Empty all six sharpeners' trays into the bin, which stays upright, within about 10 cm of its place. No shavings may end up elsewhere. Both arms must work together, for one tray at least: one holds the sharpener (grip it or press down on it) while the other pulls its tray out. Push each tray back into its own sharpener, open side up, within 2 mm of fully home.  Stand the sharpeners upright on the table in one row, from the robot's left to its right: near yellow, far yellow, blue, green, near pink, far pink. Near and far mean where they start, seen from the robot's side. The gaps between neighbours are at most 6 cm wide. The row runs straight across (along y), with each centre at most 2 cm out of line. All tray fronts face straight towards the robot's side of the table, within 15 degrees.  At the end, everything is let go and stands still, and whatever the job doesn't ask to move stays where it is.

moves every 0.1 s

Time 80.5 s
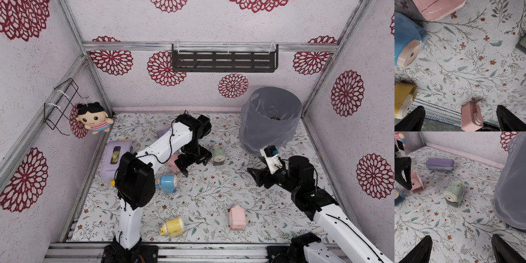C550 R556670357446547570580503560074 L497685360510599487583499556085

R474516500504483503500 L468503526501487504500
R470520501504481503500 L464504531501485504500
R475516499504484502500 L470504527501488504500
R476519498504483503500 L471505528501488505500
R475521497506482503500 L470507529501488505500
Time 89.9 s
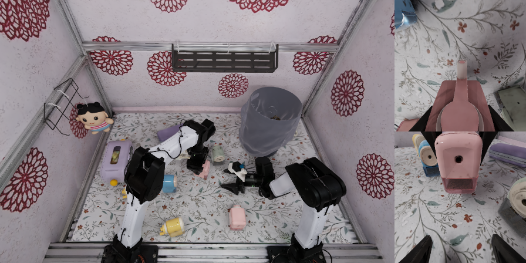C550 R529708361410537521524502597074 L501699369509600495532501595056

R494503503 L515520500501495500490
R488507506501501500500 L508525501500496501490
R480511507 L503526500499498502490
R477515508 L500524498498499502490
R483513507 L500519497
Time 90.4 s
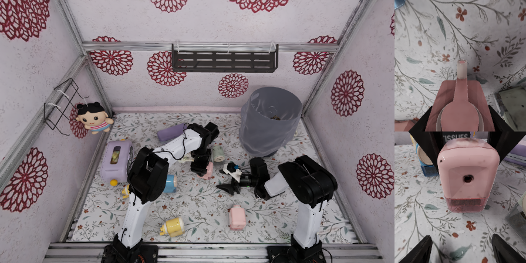C550 R523711362410538521523501597074 L504703370510599497529501596056

R486508508 L500515498
R487505507500501501500 L499513497
R489504505 L499513497
R493505503 L499515497
R497506502 L500516499
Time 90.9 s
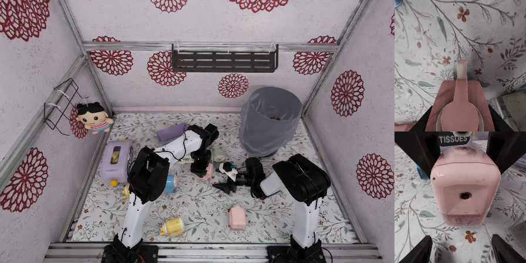C550 R520711364410537522524500597074 L503705369509599496528501596056

R498506502 L501515500
R498506501 L501514501
R498506501 L500510500
R498505501 L500510499
R498502500 L499511499
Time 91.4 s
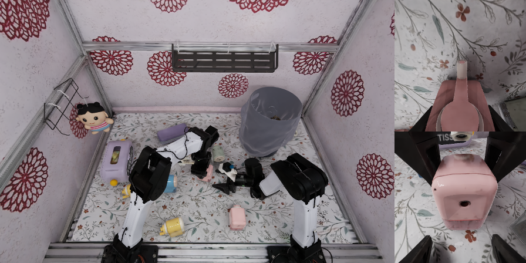C550 R520713364410537522524501597074 L504708369509599496528501596056

L499512498
L499510499
L500507499
L500507499
L500507499
L500507499
L500507499
L500507499
L499507499
L499507499
L499507499
L499506499
L499507499
L499507499
R496501502499500500491 L500508499
R493501503499500499491 L500509500
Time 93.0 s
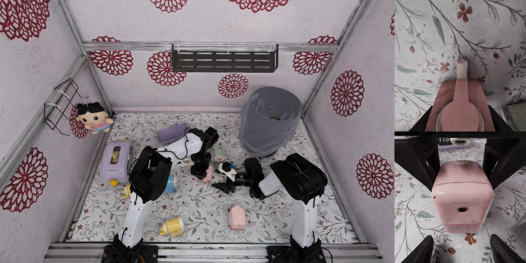C550 R519712364410537522524501597068 L504709369509599496528502596056

R491502503499500499490 L500509500
R493504502498500499495 L500510500500500500490
R494506501 L500510500
R494507501 L500510499
R492506501498500499500 L500510499
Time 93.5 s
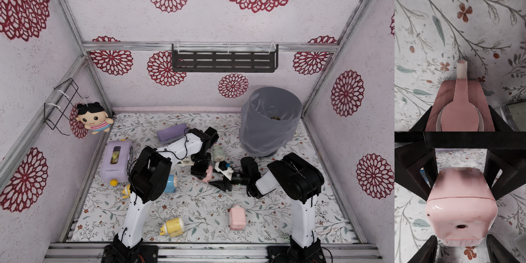C550 R515712365409536521523500597061 L504709369509599496528501596056

R494505501 L500510499
R497504501 L500510499
R500503500 L500510499
R500504500 L500510499
R500504499 L500510499
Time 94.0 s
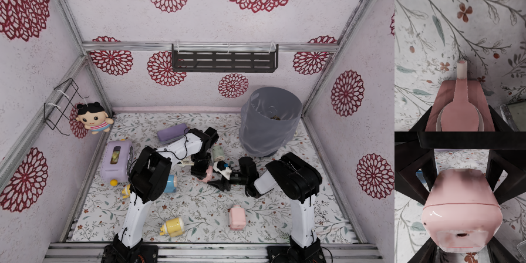C550 R514713366409537521523500597061 L504709369509599496528501596056

R500503499 L500510499
R500502499 L500510499
L500510499
L500510499
L500510499
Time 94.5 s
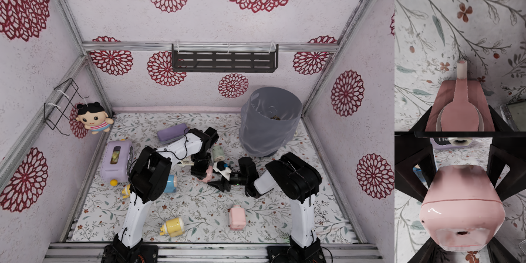C550 R514713365410538521523502597061 L504709369509599496528501596056

L500510499
L500510499
L500510499
L500510499
R501500500500499500495 L500510499
R501500500500499500495 L500510499
R501500500500499500492 L500510499
R501500499500499500492 L500510499
R501500499501499501492 L500510499
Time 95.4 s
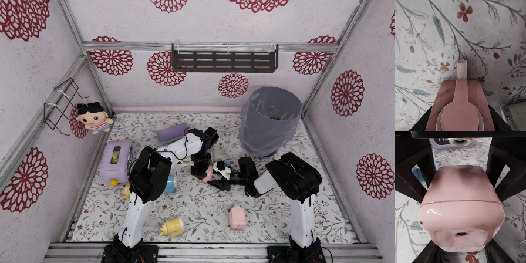C550 R514713366410538521523502597054 L504709369509599496528501596056

R501500499500499501495 L500510499
R501500498500499501495 L500510499
R500500498500499500506 L500510499
R500500498 L500510499
R500500498 L500510499
R500500498 L500510499
R500500498 L500510499
R500500498 L500510499
L500510499
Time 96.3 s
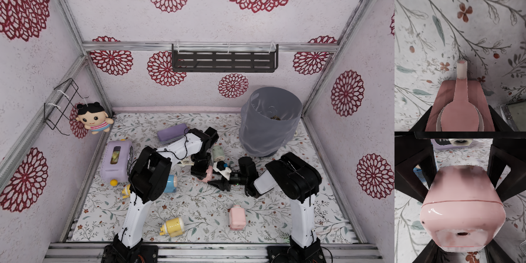C550 R514713365410538520523502597054 L504709369509599496528501596056

L500510499
L500510499
L500510499
L500510499
L500510499
L500510499
R507499495 L500510499
R514498490500499500500 L500510499
R522498487 L500510499
R526497486 L500510499
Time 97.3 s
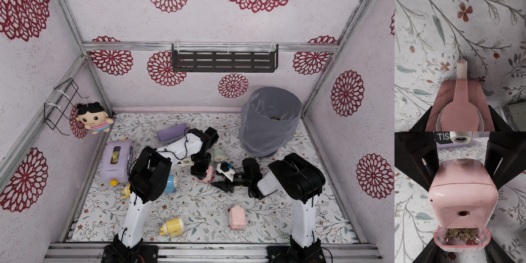C550 R519713364410538521524502597054 L504709369509599496528501596056

R527497486500497500500 L500510499
R527497486500496501500 L500510500
R525497487500497501500 L500510500
R524496489 L500510500
R520496494 L500510500
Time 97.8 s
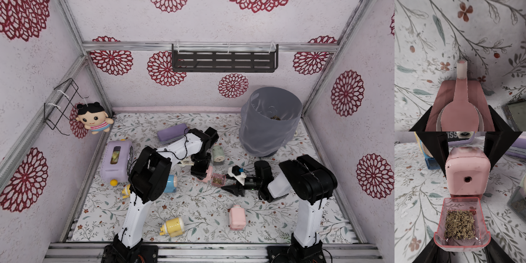C550 R530713359409537519522503598054 L504709369509599496529501596056

R518496497 L500510500
R510497501 L500510500
R505497504 L499510500
R502496504500501499500 L500510500
R502495505 L500510500
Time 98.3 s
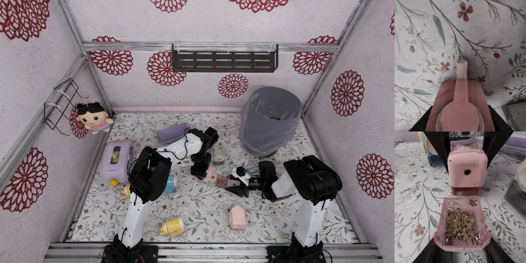C550 R533713358409537518521503598054 L504709369509599496528501596056

R505485504496504500500 L500510500
R507474504493507501500 L500510500
R511457505491510503500 L500510500
R514447505488512504500 L500510500
R517442507485514504500 L500510500
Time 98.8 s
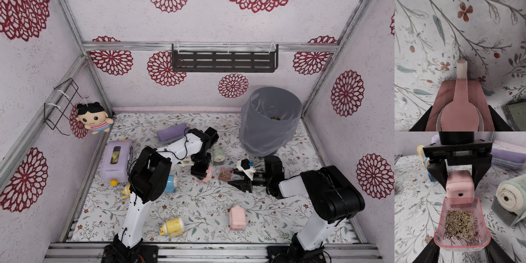C550 R536699360409534523528508596054 L504709369509599496528501596056

R518441510483515504500 L500510500
R517440516482515505500 L500510500
R518439521482515505500 L500510500
R519440522482515505500 L500510500
R520439522482516505500 L500510500
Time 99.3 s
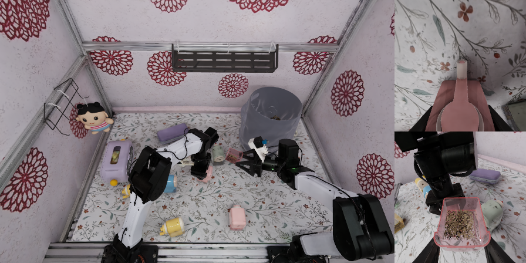C550 R542672367411531533541522589054 L504709369509599496528501596056

R519438520483516505500 L499510500
R519437520484516505500 L499510500
R521437521484516505500 L500510500
R524437523484517505500 L500510500
R528440526484518505500 L500510500
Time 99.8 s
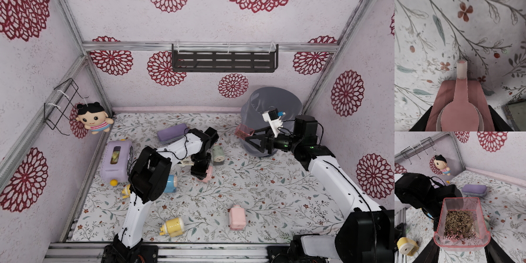C550 R549645375414529543551536578054 L504709369509599496528501596056

R531446530484518506500 L500510500
R536457536483518506500 L500510500
R540464540482518506500 L500510500
R539473538484516506500 L500510500
R537480533486515505500 L500510500
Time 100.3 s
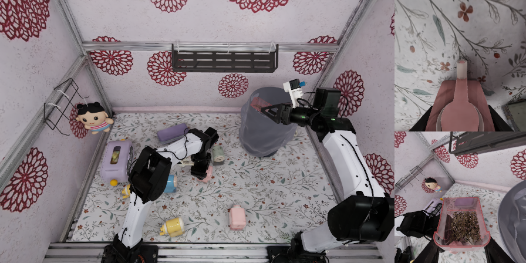C550 R563627391421530554561551561054 L504709369509599496528501596056

R533485529488513505500 L500510500
R523489519491510503500 L500510500
R524490520493509503500 L499510500
R524492521494509502500 L500510500
R527491524495509502500 L500510500
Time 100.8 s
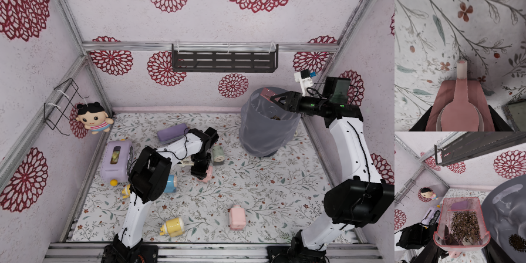C550 R572624400425532558564559550054 L504709369509599496528501596056

R525493522496508502500 L500510500
R516494513497506501500 L500510500
R513493510498505501500 L499510500
R511492509499505500500 L500510500
R513491511500505500500 L499510500
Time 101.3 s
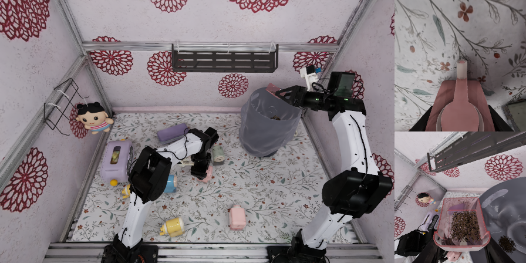C550 R577623405427532560565562545054 L504709369509599496528501596056

R513493511500505500500 L500510500
R512494510500505500500 L500510500
R511494509500505500500 L500510500
R511493509500504500500 L500510500
R512493509500504500500 L500510500
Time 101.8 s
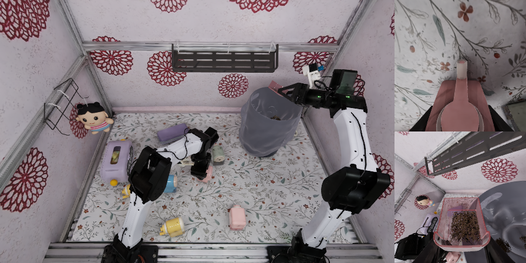C550 R580622408428532562565563543054 L504709369509599496528501596056

R510494508485511513500 L500510500
R507495504471517528500 L499510500
R505495503459522539500 L500510500
R505495503453524544500 L500510500
R504495503451525547500 L500510500
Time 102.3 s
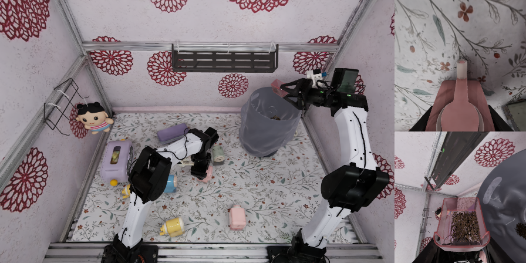C550 R581622408429531563542591502054 L504709369509599496528501596056

R505495503449526548500 L500510500
R505495503449527549500 L499510500
R505495503448527550500 L499510500
R505495503463520536500 L500510500
R504495503478514522500 L500510500
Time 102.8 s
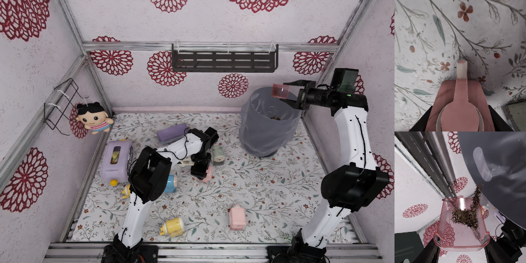C550 R581623408429530564485582445054 L504709369509599496528501596056

R504495503490508510500 L500510500
R505495503496506505500 L500510500
R505495503499504502500 L500510500
R505495503500504500500 L499510500
R504495503501503499500 L500510500
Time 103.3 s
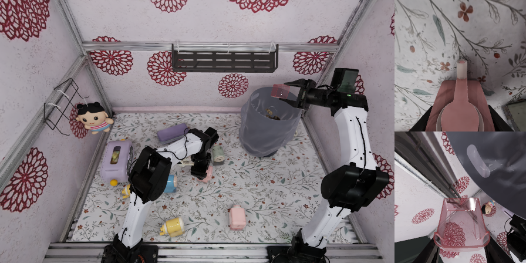C550 R581623408430530564477576439054 L504709369509599496528501596056

R504495503502502498500 L500510500
R504495502503502498500 L500510500
R503495502502501498500 L500510500
R502497501 L499510500
L500510500
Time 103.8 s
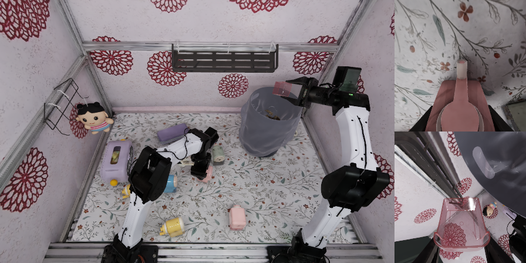C550 R582620408431529567477578442054 L504709369509599496528501596056

R499503500 L500510500
R499507500 L500510500
R499506500 L500510500
R499505500 L500510500
R499504500 L500510500
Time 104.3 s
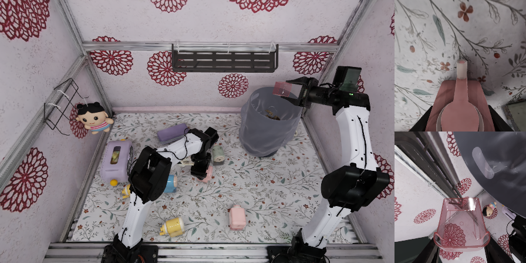C550 R582621408432530566477577441054 L504709369510599496528501596056

R499503500 L500510500
L499510500
L499510500
L500510500
R500501500515494486500 L500510500
R500501500529487472500 L500510500
R500499500541482461500 L500510500
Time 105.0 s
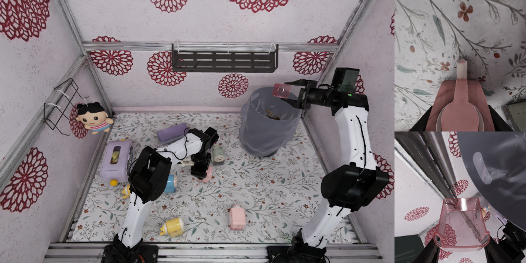C550 R582623409431531565492586450054 L504709369510599496528501596056

R500494500549478454500 L499510500
R500494500552477451500 L500510500
R500494500554476449500 L500510500
R500494500555476449500 L499510500
R500494500555476448500 L499510500
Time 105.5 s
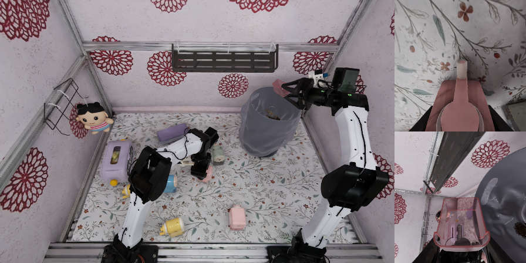C550 R583623409430533564550586510054 L504709369510599496528501596056

R489494489544480461500 L500510500
R477494479533484473500 L500510500
R479491478522490484500 L499510500
R472482473520491489500 L500510500
R471480471519492492500 L500510500
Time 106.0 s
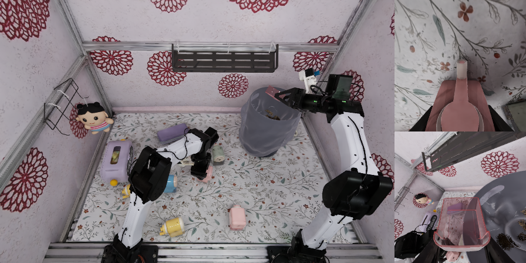C550 R576626403428534561566562543054 L504709369510599496528501596056

R468487466516492493500 L499510500
R476487476513494495500 L499510500
R477491477513494495500 L500510500
R477498477513494495500 L500510500
R471505470512493494500 L499510500
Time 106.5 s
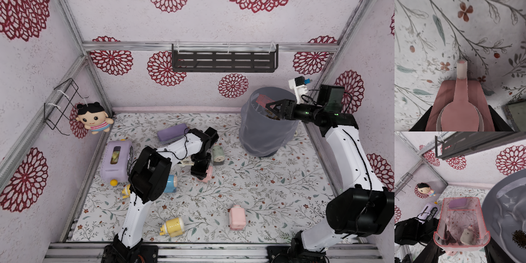C550 R566629393425533557565553554054 L504709369510599496528501596056

R477497476512494495500 L499510500
R479497478513494495500 L500510500
R481504479514494495500 L500510500
R477515475513493494500 L500510500
R481507480511495495500 L500510500
